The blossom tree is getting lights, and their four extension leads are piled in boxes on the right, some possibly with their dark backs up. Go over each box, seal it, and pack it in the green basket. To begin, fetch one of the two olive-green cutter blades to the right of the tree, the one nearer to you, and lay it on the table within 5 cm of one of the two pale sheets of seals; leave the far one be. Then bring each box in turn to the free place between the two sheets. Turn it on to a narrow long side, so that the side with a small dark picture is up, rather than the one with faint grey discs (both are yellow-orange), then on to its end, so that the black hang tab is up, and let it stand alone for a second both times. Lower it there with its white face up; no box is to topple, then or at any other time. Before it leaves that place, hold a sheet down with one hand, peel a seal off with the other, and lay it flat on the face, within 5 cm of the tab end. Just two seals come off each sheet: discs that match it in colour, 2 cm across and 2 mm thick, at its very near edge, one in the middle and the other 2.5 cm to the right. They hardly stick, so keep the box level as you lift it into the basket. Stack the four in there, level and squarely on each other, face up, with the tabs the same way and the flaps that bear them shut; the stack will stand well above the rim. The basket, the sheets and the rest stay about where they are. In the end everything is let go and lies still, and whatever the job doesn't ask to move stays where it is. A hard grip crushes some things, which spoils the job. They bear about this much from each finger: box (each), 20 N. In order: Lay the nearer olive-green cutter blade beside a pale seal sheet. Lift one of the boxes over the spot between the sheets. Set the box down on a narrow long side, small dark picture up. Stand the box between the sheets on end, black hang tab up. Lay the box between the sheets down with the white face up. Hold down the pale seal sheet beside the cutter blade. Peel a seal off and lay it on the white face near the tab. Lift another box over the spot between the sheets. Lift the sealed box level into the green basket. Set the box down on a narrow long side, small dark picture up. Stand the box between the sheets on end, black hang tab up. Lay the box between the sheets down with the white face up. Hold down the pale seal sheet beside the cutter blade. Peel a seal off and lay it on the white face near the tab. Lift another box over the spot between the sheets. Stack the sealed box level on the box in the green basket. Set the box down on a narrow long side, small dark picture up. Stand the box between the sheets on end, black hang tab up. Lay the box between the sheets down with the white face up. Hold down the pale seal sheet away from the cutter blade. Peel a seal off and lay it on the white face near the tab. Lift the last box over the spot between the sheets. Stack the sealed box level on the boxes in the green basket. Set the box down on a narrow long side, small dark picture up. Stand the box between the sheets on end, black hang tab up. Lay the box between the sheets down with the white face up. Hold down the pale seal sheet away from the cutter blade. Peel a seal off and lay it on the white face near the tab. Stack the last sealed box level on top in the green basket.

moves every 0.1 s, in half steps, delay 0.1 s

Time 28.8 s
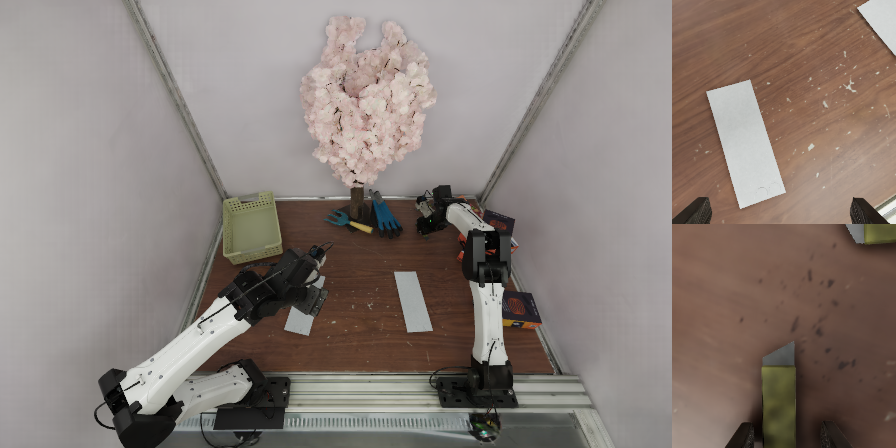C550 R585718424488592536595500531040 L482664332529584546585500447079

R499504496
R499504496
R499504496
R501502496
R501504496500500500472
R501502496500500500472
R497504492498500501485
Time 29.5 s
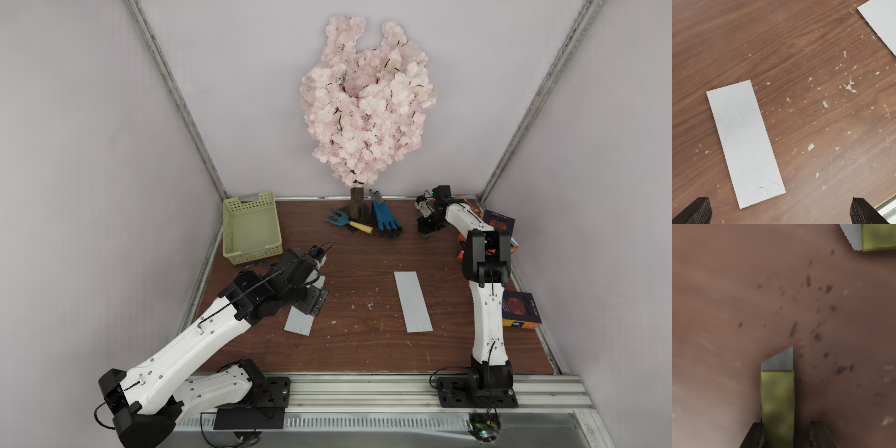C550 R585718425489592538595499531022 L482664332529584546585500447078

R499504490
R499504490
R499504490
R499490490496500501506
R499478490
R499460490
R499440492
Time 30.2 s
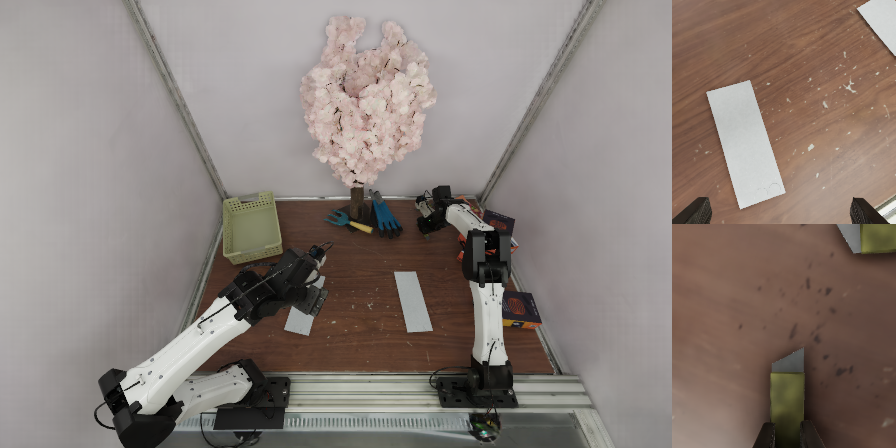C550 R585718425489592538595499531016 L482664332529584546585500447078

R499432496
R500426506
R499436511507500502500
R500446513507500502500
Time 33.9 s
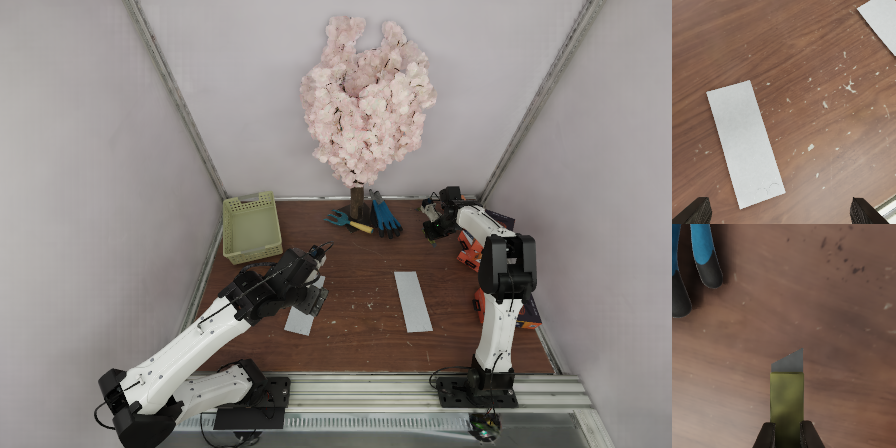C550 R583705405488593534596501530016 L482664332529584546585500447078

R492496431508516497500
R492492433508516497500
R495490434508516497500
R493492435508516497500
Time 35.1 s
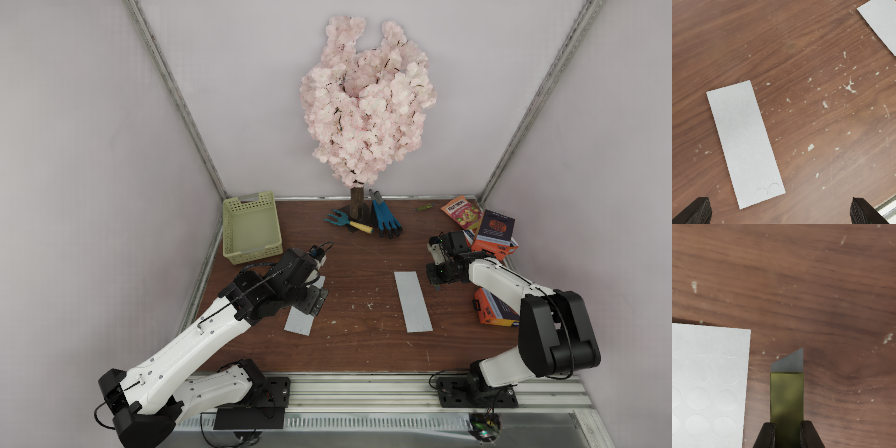C550 R578706363494592538599501514016 L482664332529584546585500447078

R500506424501518497500
R503516432499516496500
R506524435499516496500
R509522457496514495500
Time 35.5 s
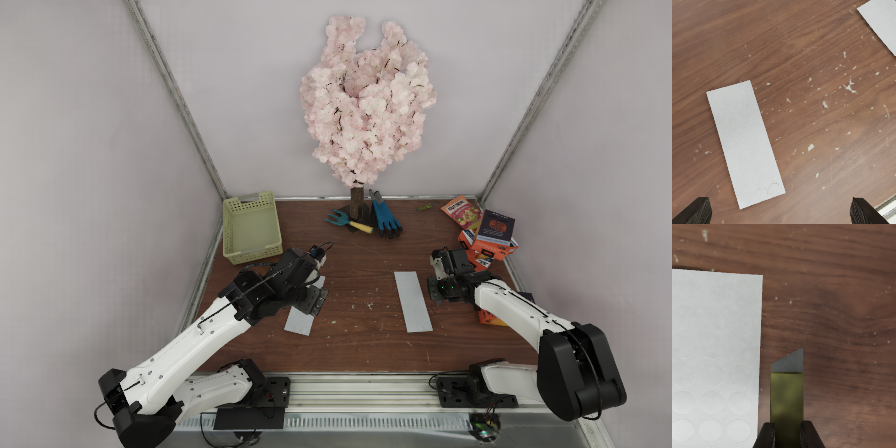C550 R577706351495592540600501510016 L482664332529584546585500447078

R508528468496510495500
R508528480499508496500
R508528480499506496500
R506526487501506496500
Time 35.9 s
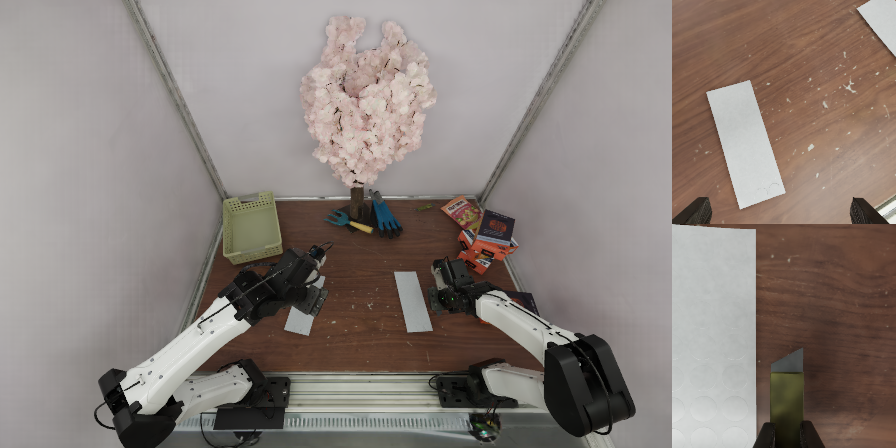C550 R577710345497592538600501507016 L482664332529584546585500447078

R503520497503506497500
R504518499503504497500
R504518501503504495500
R505518503503504495500
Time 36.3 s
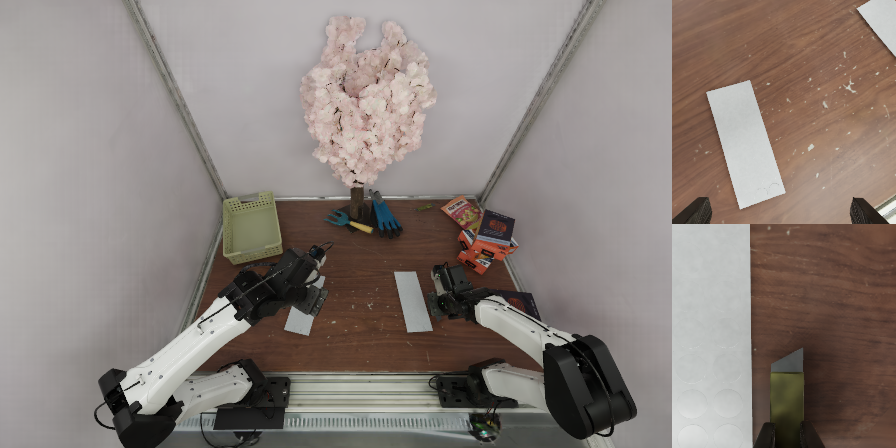C550 R577714343497592538600501506016 L482664332529584546585500447078

R505514503501504496500
R505516503501504496500
R507518502499504496500
R506520500499504496500
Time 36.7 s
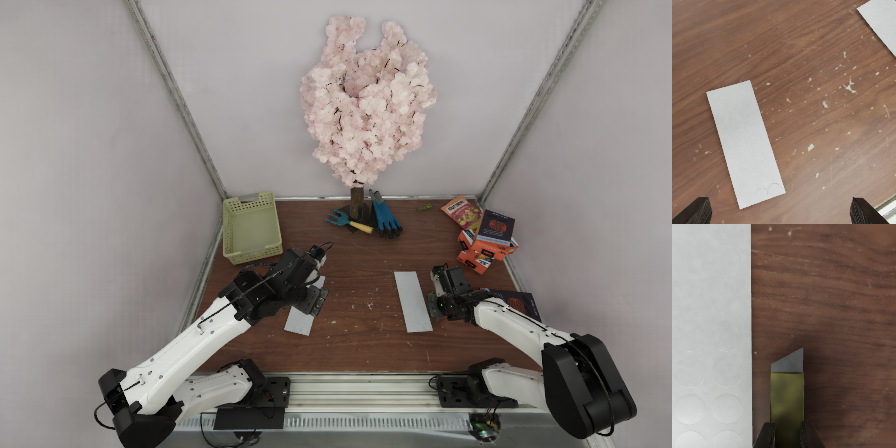C550 R577715343496592540600501506016 L482664332529584546585500447078

R506520500498504494500
R506514500498504494500
R506512500498504494500
R506510500499504496514
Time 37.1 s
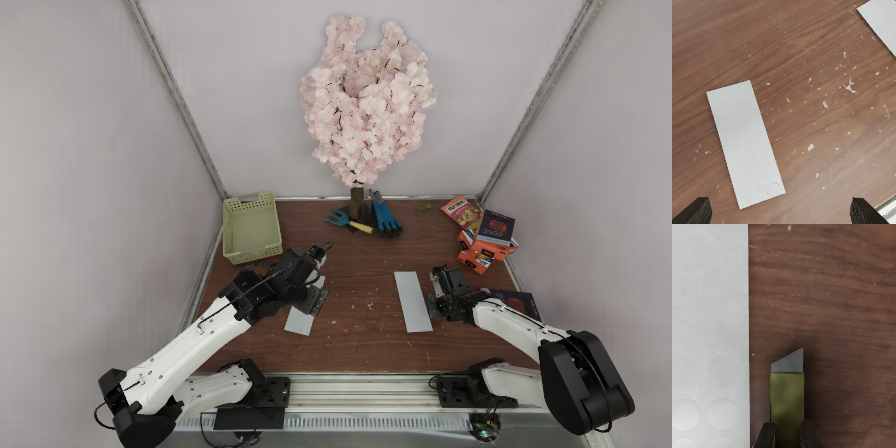C550 R577716343497592540600501506016 L482664332529584546585500447078

R506510498496504495514
R508510497496504495509
R508510497496504495500
R506508498
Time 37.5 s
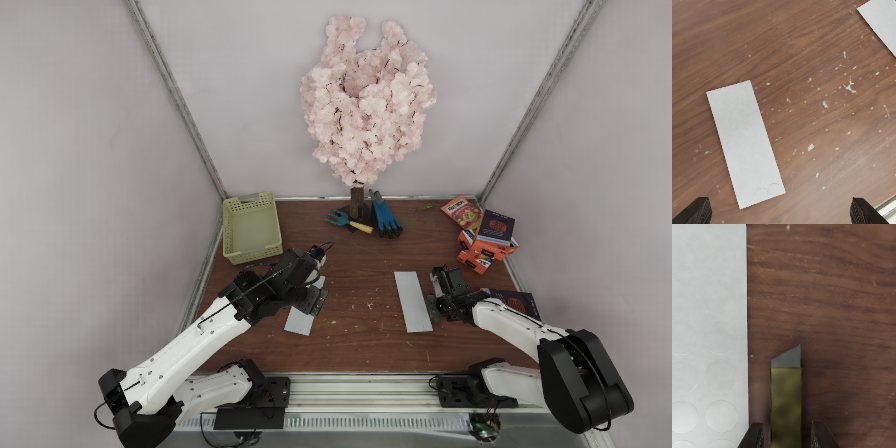C550 R577717343497592539600501506029 L482664332529584546585500447078

R504504499
hold
hold
hold
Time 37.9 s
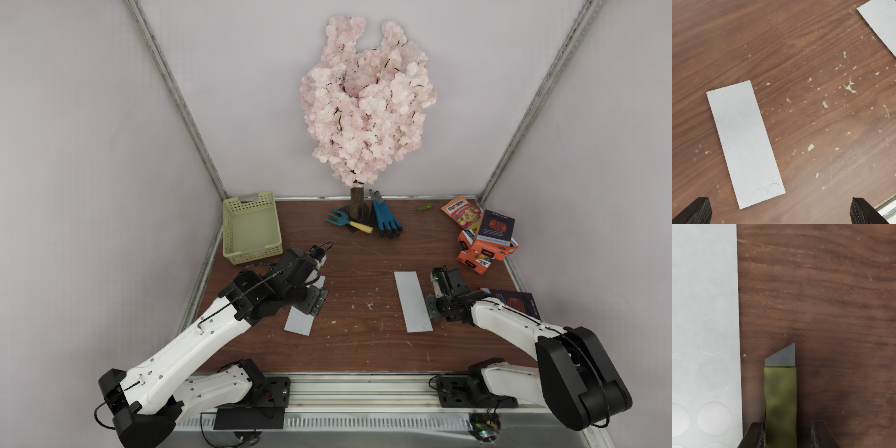C550 R578717343499592539600499504029 L482664332529584546585500447078

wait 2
R498486501
R498474501
R503450501500502500500
R505426509503504501500
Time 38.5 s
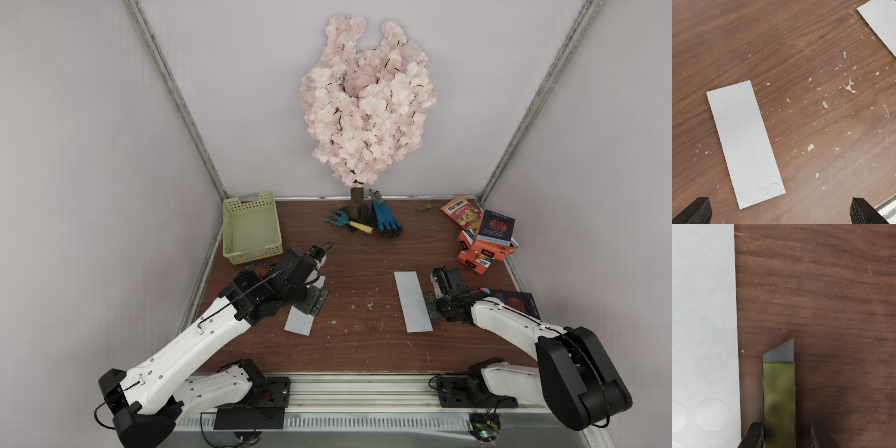C550 R578717342500593538600499504029 L482664332529584546585500447078

R515412514506510500531
R525414513504514499531
R541422510501522497516
R550424511501526497500
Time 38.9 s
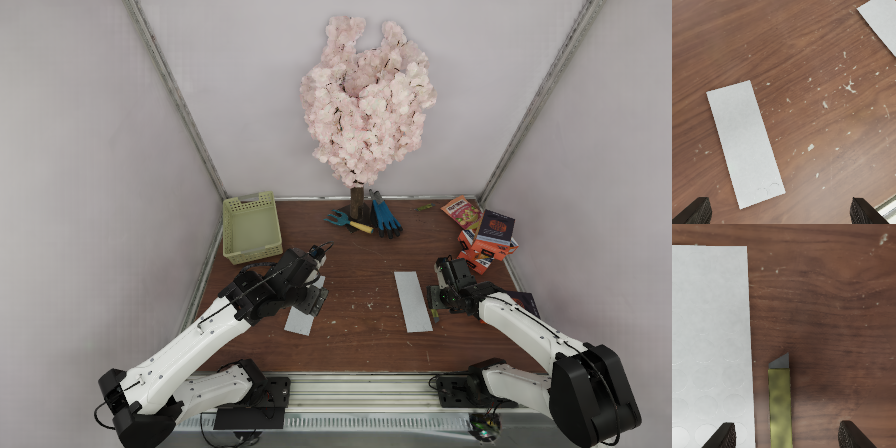C550 R579705346500591542600499501060 L482664332529584546585500447078

R552422512503528497500
R553420514506530498500
R554422516506530498500
R556424517506530498500
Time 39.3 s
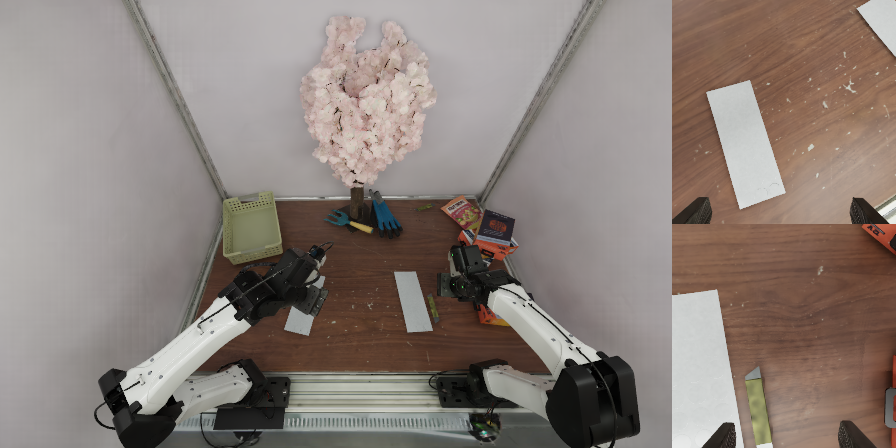C550 R586694350507590544599499487060 L482664332529584546585500447078

R561434520506528498500
R567444524503526497500
R572458527501524497500
R574462532503520497500
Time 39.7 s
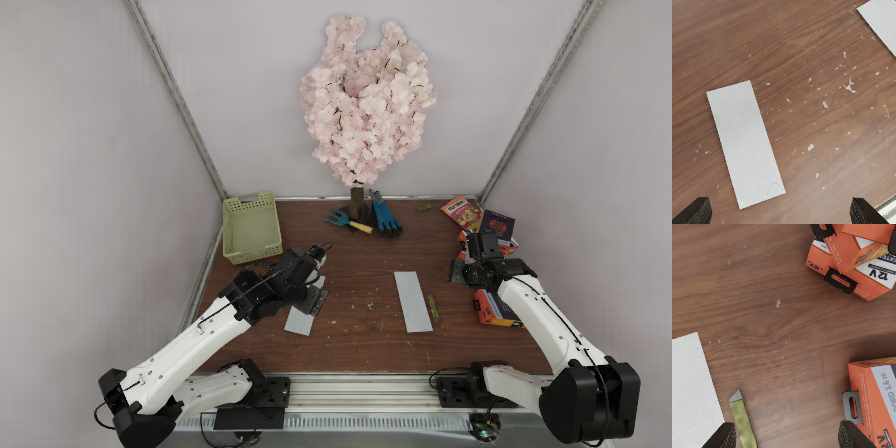C550 R595684355514588546596499472060 L482664332529584546585500447078

R575462534506518498500
R569462536506514498500
R547466529506508498500
R537470528506506498500
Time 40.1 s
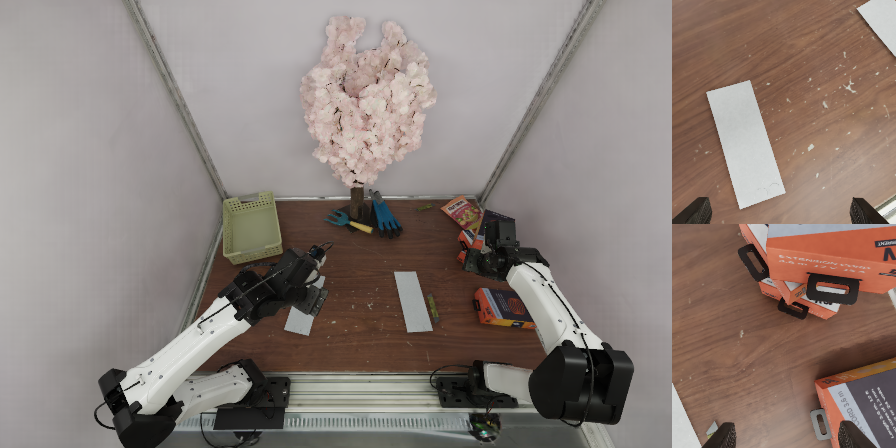C550 R607680359521587544592498460060 L482664332529584546585500447078

R533472525506504498500
R536470526506506500500
R535470524506504500500
R523474518506502500500
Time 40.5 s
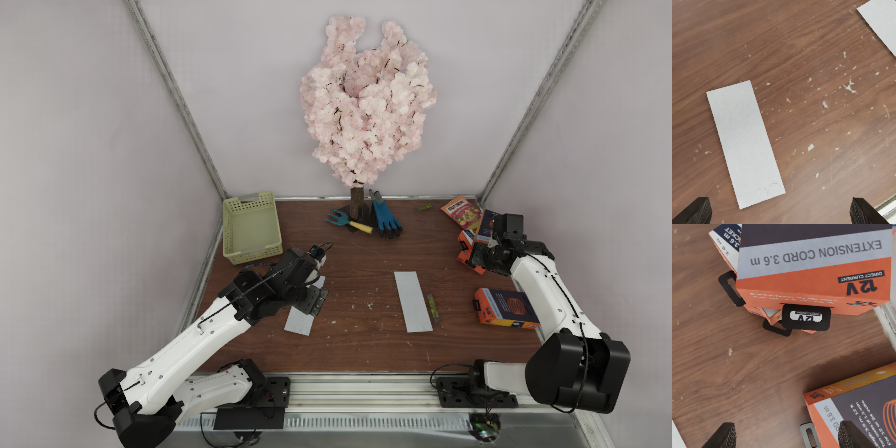C550 R612679363524587544590498455060 L482664332529584546585500447078

R518478515
R515478514504500501500
R518476517
R520476516506500498500
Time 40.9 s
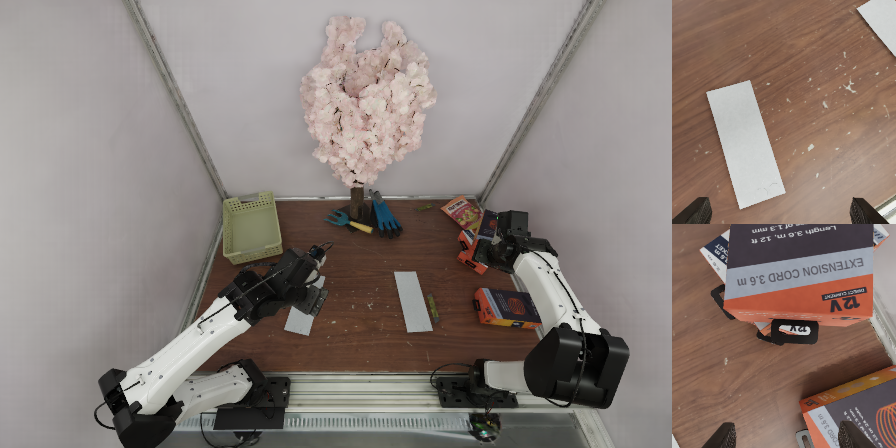C550 R614677364525586544589498454060 L482664332529584546585500447078

R520478515506500498500
R516480511
R515478514506500500500
R513478513
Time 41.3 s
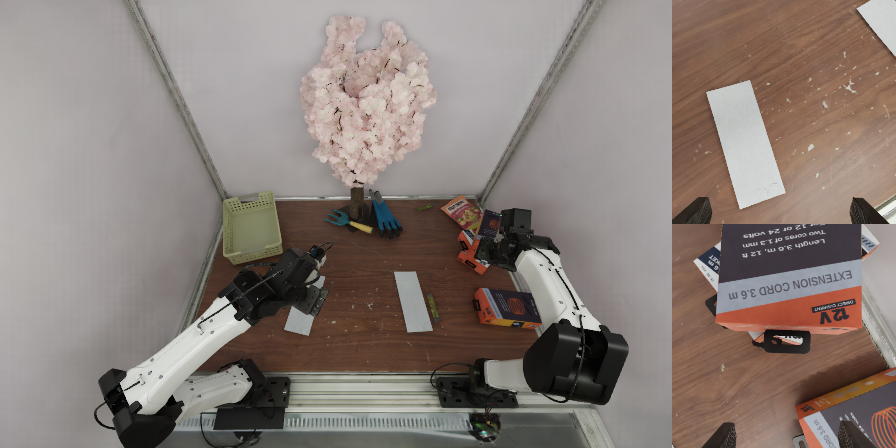C550 R616677365526586544588498452060 L482664332529584546585500447078

R508480512
R508482510
R506482511
R506482511
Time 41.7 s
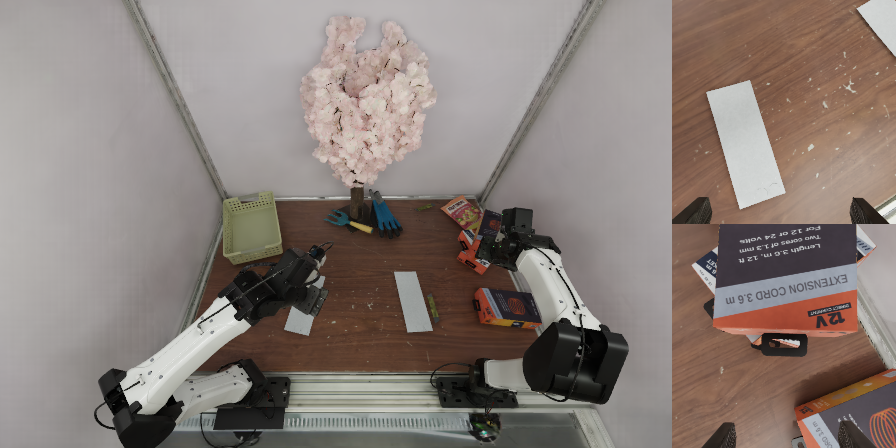C550 R617676365526586544588498452060 L482664332529584546585500447078

R505484509
R502490506
R501496504
hold
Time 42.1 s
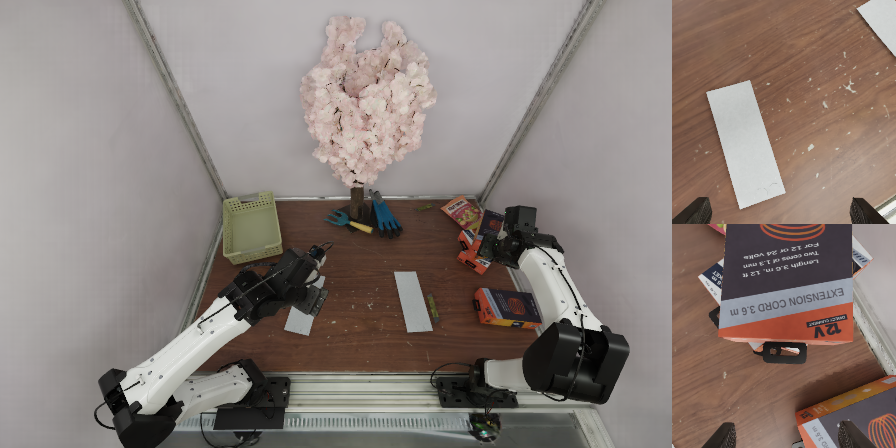C550 R618674366525585546588500453060 L482664332529584546585500447078

hold
hold
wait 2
R504516507500502500500
R509534514
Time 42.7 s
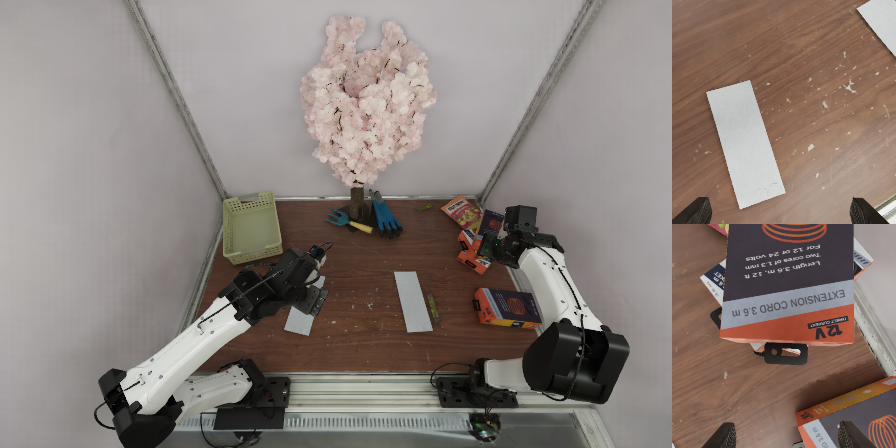C550 R618674367525585546588500453060 L482664332529584546585500447078

R513560521498506501500
R516582524496506499500
R516584524496506499500
R519572525499506498500
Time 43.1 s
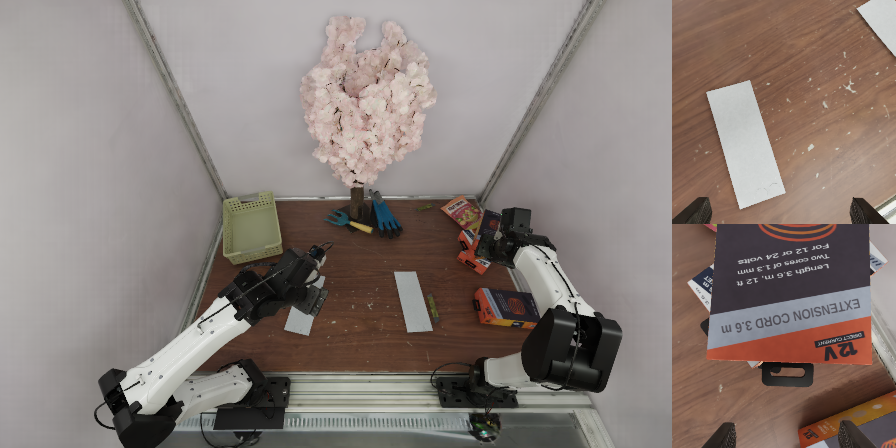C550 R619682371525585545588499452060 L482664332529584546585500447078

R519546525504506499500
R518532523504506499500
R516522516
R511520509
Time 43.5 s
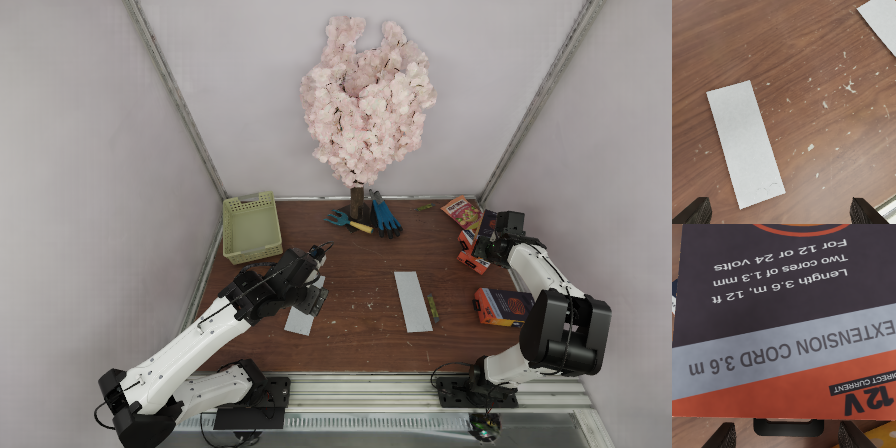C550 R622689375526585546587500451060 L482664332529584546585500447078

R508514504
R503510501
R501508497
R501506496
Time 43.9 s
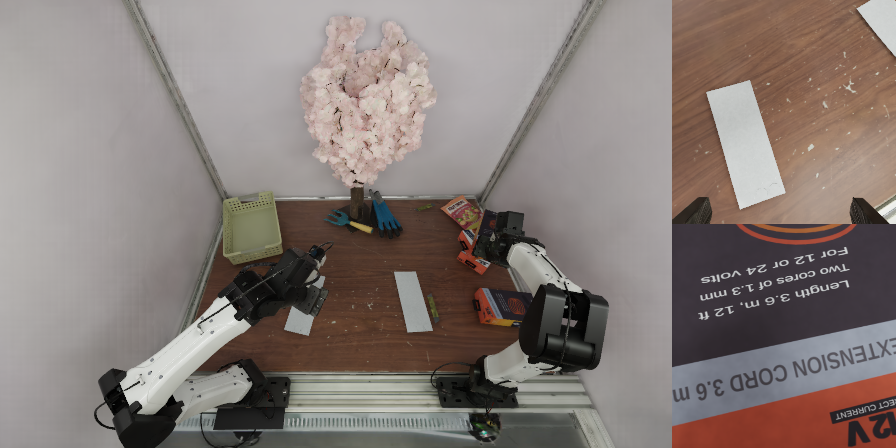C550 R623690376527585546587500450060 L482664332529584546585500447078

R501506496
R501506496
R501506496
R501506496
R501506496497502499476
R501506496497502499476
R501506496498502501487
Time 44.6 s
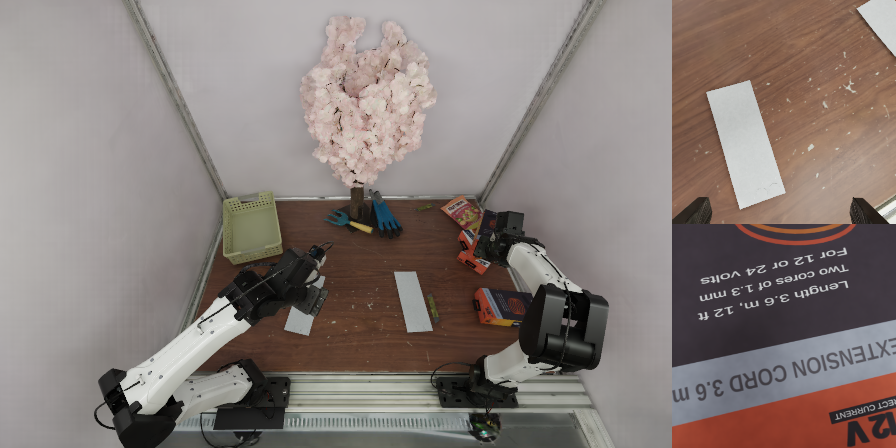C550 R623690377527585546587500450044 L482664332529584546585500447078

R499506496
R499506496
R499506496
R499506496
R499506496
R497498497
R497492497499500498500
R494478496
R492462494
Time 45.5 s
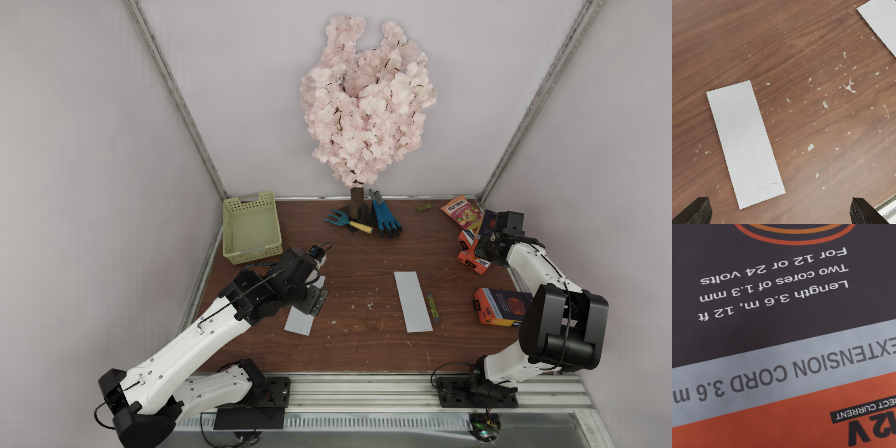C550 R623690377527585546586500449039 L482664332529584546585500447078

R490452495
R487442498500498500500
R488444502
R492446507
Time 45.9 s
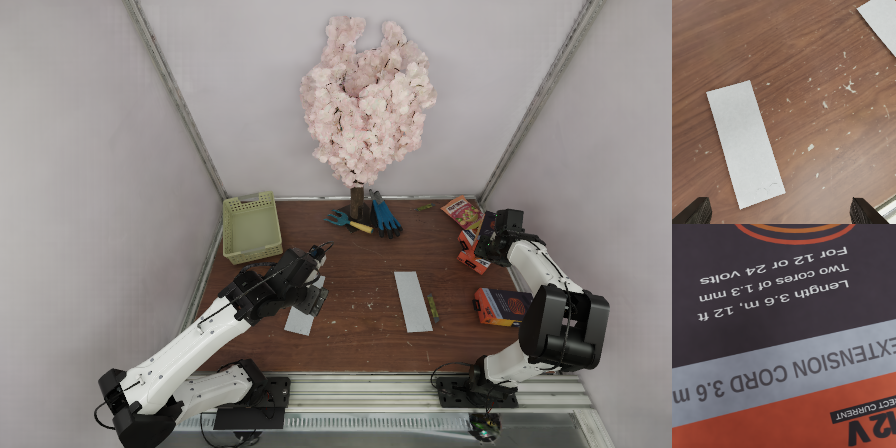C550 R623689375527586542586498448039 L482664332529584546585500447078

R492456507506498498500
R492458509508498497500
R494458513509498497500
R496458514510498499500
